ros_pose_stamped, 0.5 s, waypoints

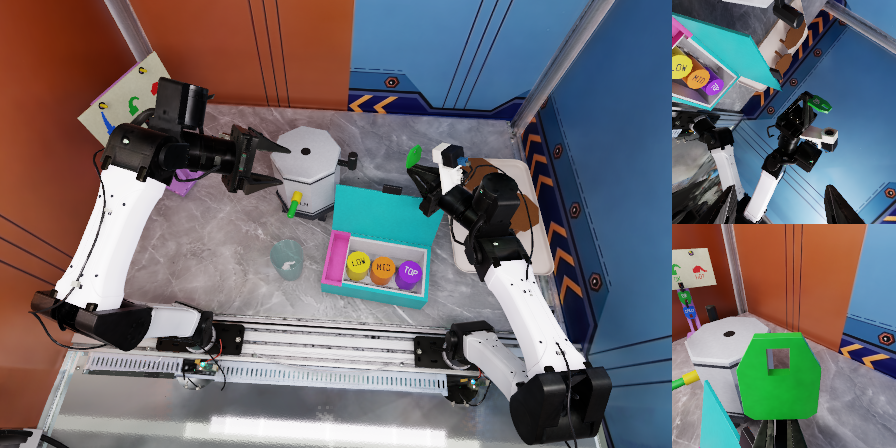R 317 -160 298, 73 67 -14, 68 -74 -2, 6. L 248 106 380, 23 -84 -50, 64 -25 72, 56. Camera -141 -9 913, 46 1 -89, 6 -100 2
right_pose: {position: {x: 0.3169, y: -0.1600, z: 0.2977}, orientation: {x: -0.705, y: -0.267, z: -0.609, w: 0.245}}
right_gripper: {position: 0.0061}
left_pose: {position: {x: 0.2479, y: 0.1064, z: 0.3798}, orientation: {x: 0.787, y: 0.359, z: -0.079, w: 0.496}}
left_gripper: {position: 0.0562}

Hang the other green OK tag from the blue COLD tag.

right_pose: {position: {x: 0.3076, y: -0.0965, z: 0.3413}, orientation: {x: -0.543, y: -0.384, z: -0.705, w: 0.246}}
right_gripper: {position: 0.0014}
left_pose: {position: {x: 0.2423, y: 0.1018, z: 0.3805}, orientation: {x: 0.781, y: 0.354, z: -0.100, w: 0.505}}
left_gripper: {position: 0.0576}
